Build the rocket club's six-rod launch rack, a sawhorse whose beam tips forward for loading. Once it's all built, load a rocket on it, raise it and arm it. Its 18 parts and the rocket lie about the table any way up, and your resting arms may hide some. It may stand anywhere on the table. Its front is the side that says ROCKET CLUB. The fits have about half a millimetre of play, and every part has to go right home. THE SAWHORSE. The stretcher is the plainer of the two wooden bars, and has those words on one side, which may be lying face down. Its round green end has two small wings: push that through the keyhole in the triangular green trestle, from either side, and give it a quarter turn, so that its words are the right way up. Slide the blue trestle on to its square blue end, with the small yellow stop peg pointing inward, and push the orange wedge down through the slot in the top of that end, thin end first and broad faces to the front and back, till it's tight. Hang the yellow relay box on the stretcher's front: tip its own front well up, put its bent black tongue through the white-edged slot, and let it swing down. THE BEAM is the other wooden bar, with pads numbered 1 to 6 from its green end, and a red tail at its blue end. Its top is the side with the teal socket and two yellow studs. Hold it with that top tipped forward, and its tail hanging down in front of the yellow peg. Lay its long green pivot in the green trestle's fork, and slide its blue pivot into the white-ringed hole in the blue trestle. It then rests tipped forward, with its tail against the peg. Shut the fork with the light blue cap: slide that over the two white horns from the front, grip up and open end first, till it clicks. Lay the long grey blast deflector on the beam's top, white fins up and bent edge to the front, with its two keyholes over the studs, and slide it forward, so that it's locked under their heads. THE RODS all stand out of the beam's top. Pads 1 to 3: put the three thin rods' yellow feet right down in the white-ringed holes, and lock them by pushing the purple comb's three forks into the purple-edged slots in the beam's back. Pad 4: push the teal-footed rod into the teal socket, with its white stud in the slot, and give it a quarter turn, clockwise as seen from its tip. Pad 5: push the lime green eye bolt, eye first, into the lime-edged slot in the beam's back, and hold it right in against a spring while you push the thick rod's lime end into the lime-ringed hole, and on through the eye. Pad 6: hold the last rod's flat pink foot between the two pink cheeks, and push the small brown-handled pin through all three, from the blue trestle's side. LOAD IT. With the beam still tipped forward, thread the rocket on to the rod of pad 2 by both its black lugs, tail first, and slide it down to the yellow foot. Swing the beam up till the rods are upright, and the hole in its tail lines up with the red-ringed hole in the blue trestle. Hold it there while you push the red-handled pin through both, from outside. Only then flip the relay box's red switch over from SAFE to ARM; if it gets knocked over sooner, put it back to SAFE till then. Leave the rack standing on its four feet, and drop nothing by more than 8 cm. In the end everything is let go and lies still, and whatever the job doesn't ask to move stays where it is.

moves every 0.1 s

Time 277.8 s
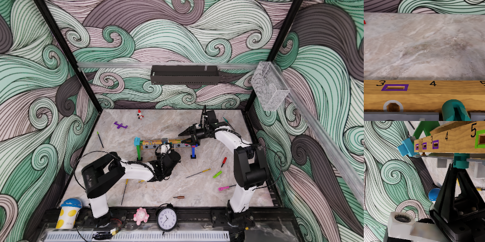C549 R501672371408539500535584459040 L481693373495533594600501505005

L500503500
L500503500
L499504500
L499504500
L499505500
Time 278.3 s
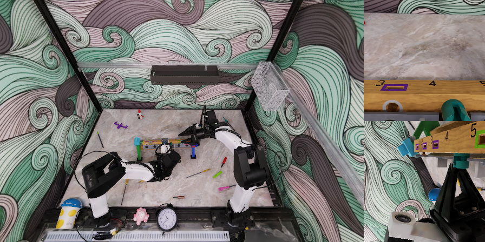C549 R501672371408539500535584459040 L481693373495533594600500505005

L499505500
L499504500
L499504500
L499504500
L499505500
L499504500
L499504500
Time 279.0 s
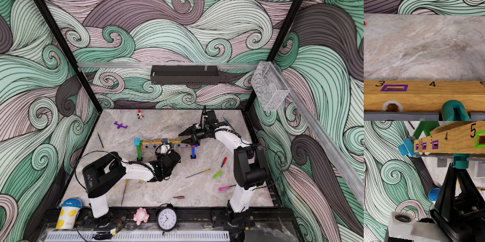C549 R501672371408539500535584459040 L481693373495532594600500505005

L499504499
L499504499
L499504500
L499504499
L500504499
L499504499
L499504501
L499505502
L498506503498500500497
L498506504
L499506502
L500503501
L499503501
L499503501
L499503501
L499503501
L499503501
L499503501
L499503501
L499503501
L500503501
L499503501
L499503501
L499503501
L499503501
L500505499
L501507497
L501509496
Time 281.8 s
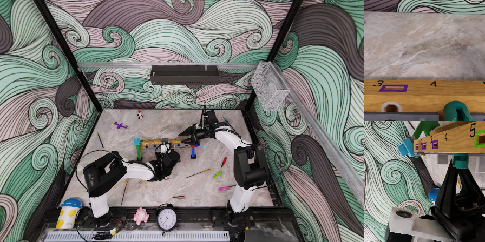C549 R501672371408539500535584459040 L481694374495533594600500505004

L501511495
L501512494499501501497
L501513494
L500512494498502502497
L500510496498501502497
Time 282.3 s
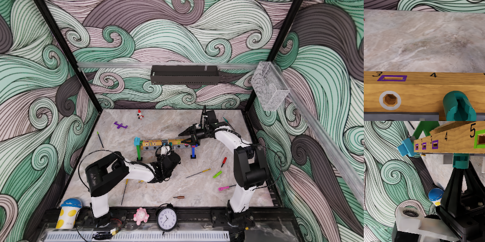C549 R501672371408539500535584459040 L481696373495532594600499506005

L500507497
L500507497
L500507497
L500507497
L500507497
L500507497
L500507497
L500507497
L500507497
L500507497
L500507497
L500509497
L499511496
L499511496
L499510496
L499510496
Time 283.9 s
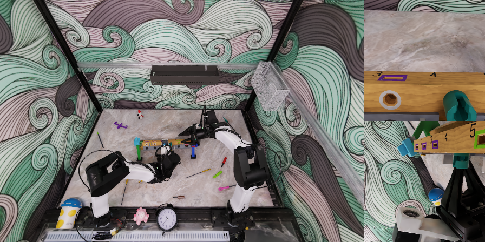C549 R501672371408539500535584459040 L481696373495532595600499506004

L499511496
L499510496
L499510496
L499510496
L499510496
L499510496
L499511496
L499510496
L499510496
L499511496
L499510497498501502497
L498509498498501503497
L498508498498502504497
L498507499497502505497
L498507499497502504497
L499507499497502504497
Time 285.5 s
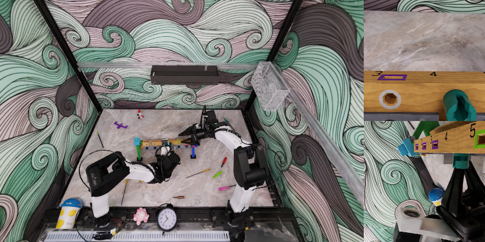C549 R501672371408539500535584459040 L481696373495532595600500505004

L499507499497502504497
L498507499497502504497
L498507499497502504497
L498507499497502504497
L498507499497502504497
L498507499498501504497
L498507499498501504497
L498507499497501504497
L498507499497501504497
L498507499497502504497
L498507499497502504497
L498507499497502504497
L498507499497501504497
L500504499498501502497
L501501499499501500497
L501501499499501501528
L501502499499501501528
L501500499500500501520
L499496500
L499496500
L499496500
R513506503498505496500 L499493491
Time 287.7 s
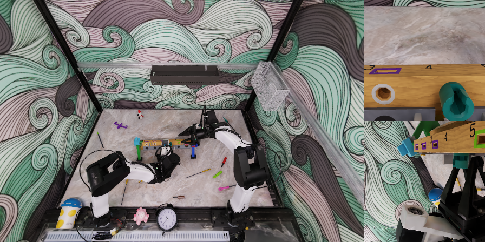C549 R501672371408539500535584459040 L482698373497534594600500503031

R527512506497509493500 L500490483
R533515507496511491500 L500489479
R538519502495512489500 L502481476503499498500
R539521497495512488500 L505472475504499496500
R536518494495510488500 L505468478505498494500
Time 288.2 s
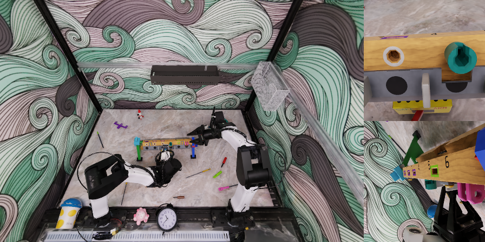C549 R514678375413548511536577448040 L481700365495538593600505503031

R537515491496510488500 L503472486506498494500
R540515491496510487500 L502477493505498495500
R539515488495510488500 L501480497505498496500
R539516486494510487495 L502479497505498496500
R540518483493510487495 L504478498506499495500
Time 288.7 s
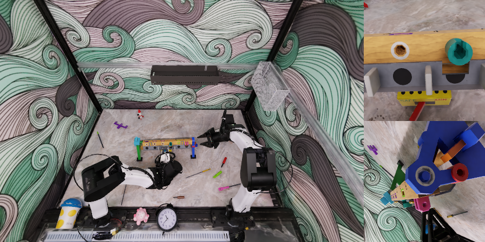C549 R529684375423560520537569438037 L480699363494537593600505504031

R538517481493509488500 L505478498506499495500
R539517478492509487500 L505479499505500495500
R539516475491508487500 L504485500504500496500
R537515474491508488500 L503492501503500497500
R537516471490508488500 L502497501
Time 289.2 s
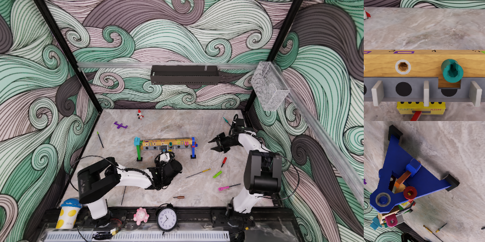C549 R545690370435572524536557426036 L481693363495533594600500505031

R537517467489508488500
R535516466489507488500 L501502500
R534514463488507488500 L500503499
R533514461488506489500 L500503499
R531513459487506489500 L500503499
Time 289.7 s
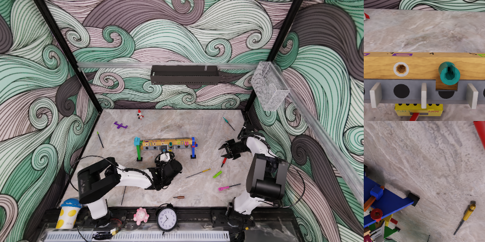C549 R558694362446581523533545417036 L482693363496532595600499505031

R530513455486505490495 L500503499
R528512453485505490495 L500503500
R526512451484505491500 L500502500
R524510448483505491500 L500502500
R521509446483504492500 L500502500
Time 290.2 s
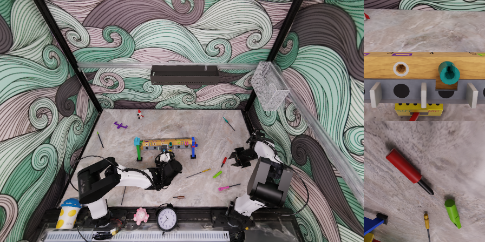C549 R572699349459590515526528408032 L482693363496532595600500505031

R518508446483503493500 L500502500
R511505456486501495500 L500502500
R507504460487500496500 L500502500
R504503463488500497500 L500502500
R503502463489500497500 L500502500
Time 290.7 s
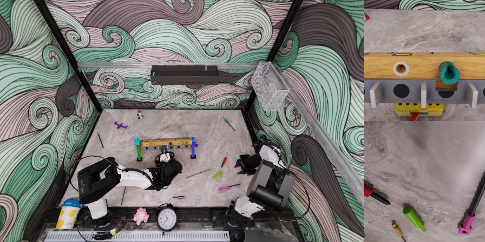C549 R578701338464593507523516404032 L482693363496532595600500505031

R502501465489501498500
R500500469490500498500 L500502500
R499500472491500499500
R498500474491499499500
R498500474492499500500
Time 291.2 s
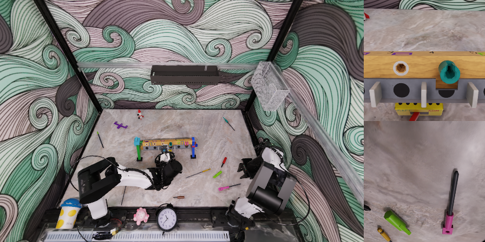C549 R580701333467594502521509403032 L482693363496532595600500505031

R497500475492499500500
R497500474492500500500
R495499478493499500500
R494499480494499500500
R494499483495498501500
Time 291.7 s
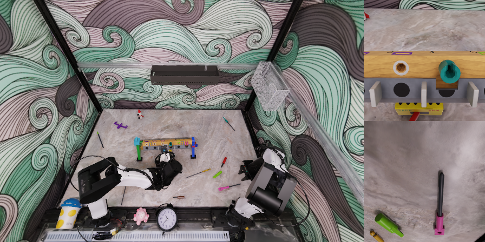C549 R581701330468595499520506402032 L482693363495532595600500505031

R494499484495499501500
R494499484495499501500
R494499484495499501500
R494499487496499501500
R496499491497499501500
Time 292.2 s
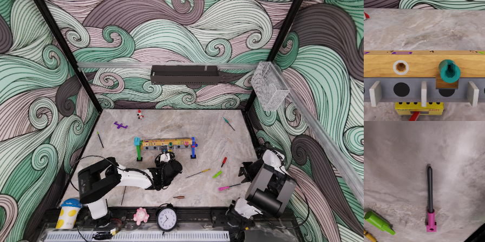C549 R580701327468595496520503402032 L482693362496533594600500505031

R498499495
R499500498
hold
hold
hold
R494513499500498501500
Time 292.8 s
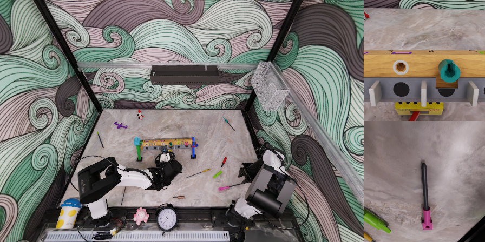C549 R580701325467594494521501402032 L482693362496533594600500505031

R489523498500495501500
R490523499500496501500
R493522504502497500500
R496521508503499499500
R495522506
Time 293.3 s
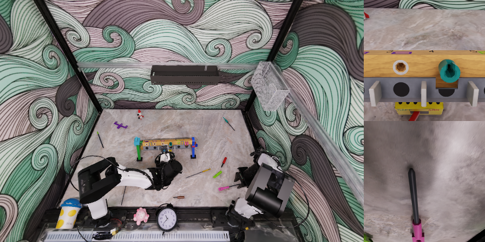C549 R576708322466594491525500403032 L482693362496533594600500505031

R497516507
R498514508
R498513508
R496513506
R496512506
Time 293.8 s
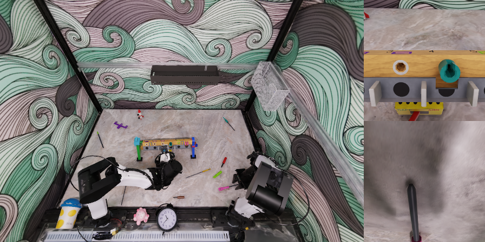C549 R575714322467594491526500403032 L482693362496533594600500505031

R497512506
R496512506
R496511506
R497508506
R498505507
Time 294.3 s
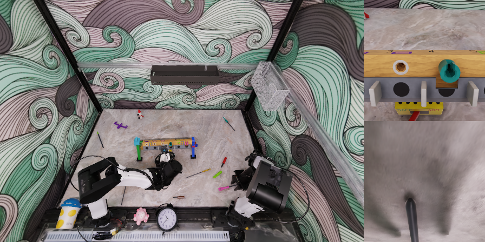C549 R574717322468594491526500403032 L482693362496533594600500505031

R498503506
R498503505
R497503505
R497503505
R498502504
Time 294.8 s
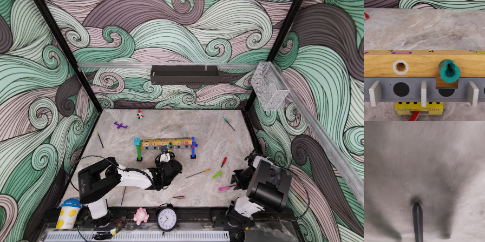C549 R574717323468594492525500403032 L482693362496533594600500505031

R499501503
hold
hold
R500500500500500500468
R500500500500500500468
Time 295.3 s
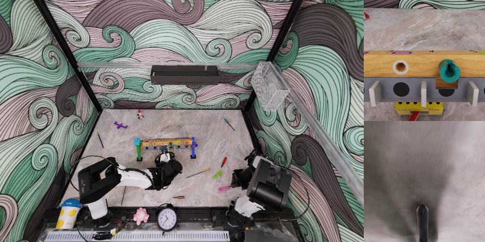C549 R573718324467594493524501403008 L482693362496533594600500505031

R500500500500499500488
hold
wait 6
R500485500 L500493501497505504500
R500470500 L501487501494510508500
R500469500 L501485501494510507500
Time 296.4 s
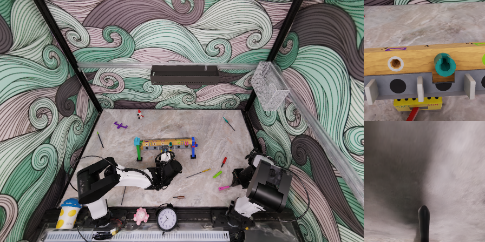C549 R573714324467594493525501403004 L482694362499536593600505499031

R497472504505494500496 L501477500494514507500
R490479503507489501496 L501474499494517509500
R486482507511484501496 L501472497494520511500
R486481512515482501496 L500472494494522512500
R486481515518480501496 L500475491495524513500
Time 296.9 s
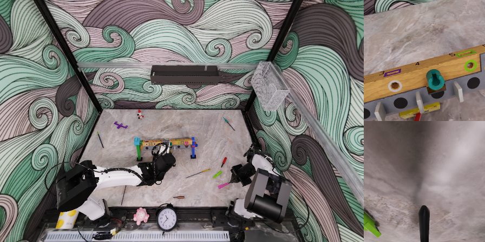C549 R570708326468595496538509408004 L482685362511543590597513482031

R486482516518480501496 L499476489496525514500
R485482516519479501496 L498477486497526513500
R485482517519479501496 L497478484498527513500
R485481517520479501496 L497480481500527512500
R484480518521479501496 L496482479501527512500
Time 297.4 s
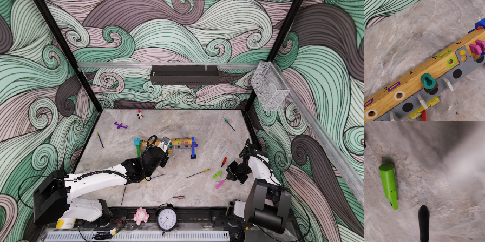C549 R563703330465594505562527426004 L481674357532548581584525452031

R484479518521479501496 L497489480502527512500
R483479518522479501496 L498494482504527511500
R483478517522479501496 L501503485505528510500
R482478516522479501496 L504508487506528509500
R481477515522479501496 L508513491508528507500
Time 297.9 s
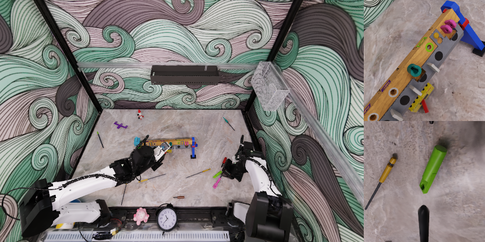C549 R556698333461591513578540452004 L479676352547554570561537430031

R481476515522479501496 L513512494510528505500
R481475514523479501496 L514511496513528502500
R480475514523479502496 L514509496515528500500
R480474512524478502496 L512508495517528499500
R479473511524478502496 L511504493519528498500
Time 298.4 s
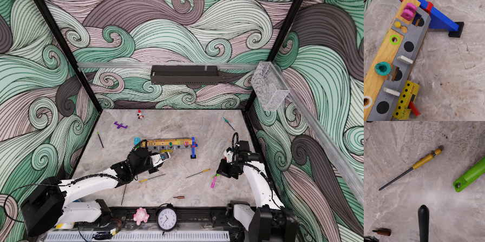C549 R550693334456588519586547480004 L479686351560554559538546419031

R479472510524478502496 L511499492521528497500
R478472510524478503496 L509497490522527496500
R478471509524479503496 L507495487523526496500
R478471508525479503496 L505494485523526495500
R478470506525479503496 L503492483524525495500
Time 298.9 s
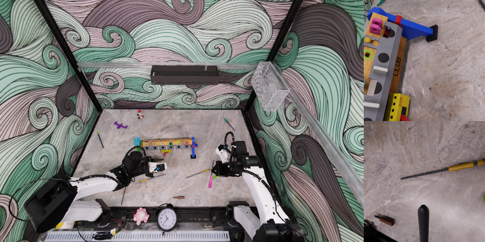C549 R541686333448582525586549517004 L478694346575546547511561422031

R478469505525479504496 L502491482525525495500
R478471506525479504496 L500489479526524494500
R478472507526479504496 L499489478526524494500
R477475512526479505496 L501486483521518494500
R477477515526479505496 L504483489516513495500
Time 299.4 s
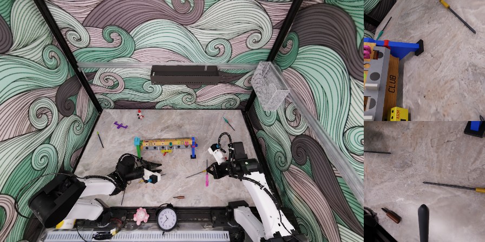C549 R534680332440575528576544548004 L476696340585537537496576435031

R477483520526479505496 L506482494511509495500
R477487524525478505496 L504486496508506496500
R476491526525478505496 L503488497506504496500
R476493526526478505496 L502489498505503496500
R475494524527479505496 L501491498503502497500
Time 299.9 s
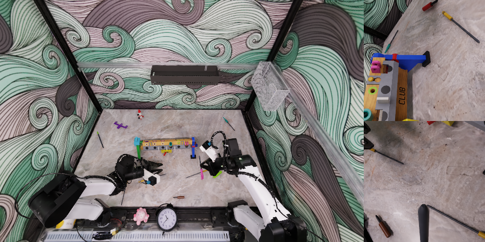C549 R526680339431568526559533574004 L477693340588531534495580440031

R475492524529479506496 L500495498
R475492523529479506496 L500498498
R475492522528479507496
R475492519529479507496
R474492517529480507496
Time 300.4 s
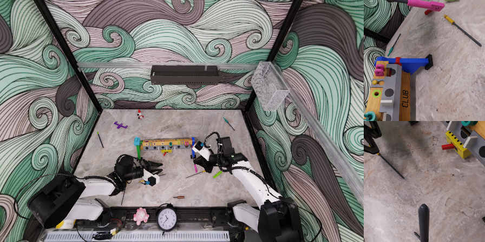C549 R518683345423559523538514591004 L477693339589530534495581442031

R474492515529480507496
R475492514529480508496
R476492512529480508496
R476492509529480508496
R476492507529480508496
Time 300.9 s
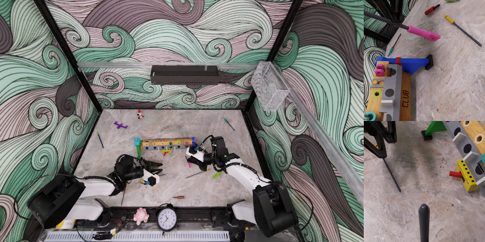C549 R510685347416551518516491598004 L477692339589530534495581442031

R477492506529481509496
R478493504529481509496
R478493502529481509496
R478493500530481509496
R479493498530482510496
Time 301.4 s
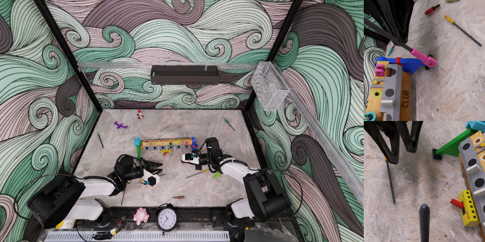C549 R502688347410542511496466594004 L477692339589530534495581442031

R480493496529482510496
R481493495529482510496
R482492494529482511496
R483493491529482511496
R485494490528483511496
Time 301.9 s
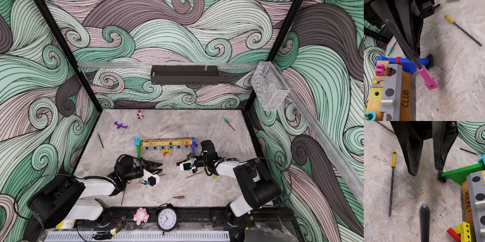C549 R496691344406533502481441579004 L477692339589530534495581441031

R487492490526485511496
R489492492523487510496
R493490494517491508496
R494490495515492508496
R495492493514492507496
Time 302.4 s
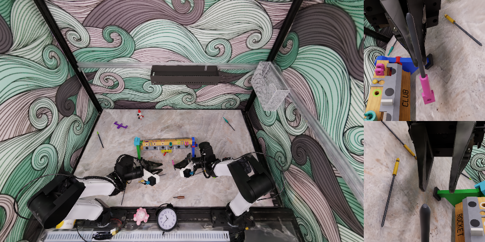C549 R493692342404527497477426563004 L477693339589530534495581441031

R494495491514492507496
R494496491514492507496
R495495493512493506496
R497493496510495506496
R498491497507496505496
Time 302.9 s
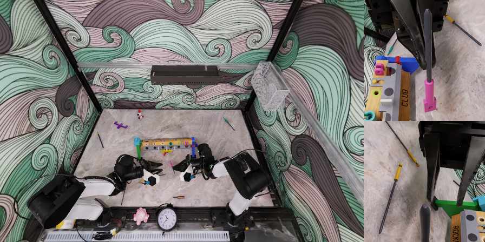C549 R491692339403524493476419553004 L477693339589530534495581441031

R499492497505497504496
R500493497504497503496
R500493498503498503496
R500494498503498503496
R500494498502498503496
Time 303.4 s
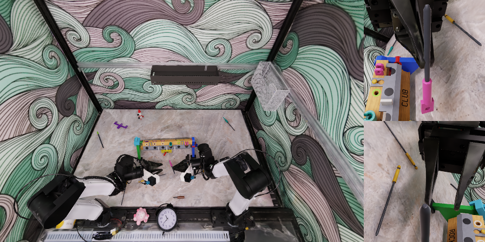C549 R491692339403523492476417551004 L477693339589530534495581441031

R500495499
R500497500
hold
hold
hold
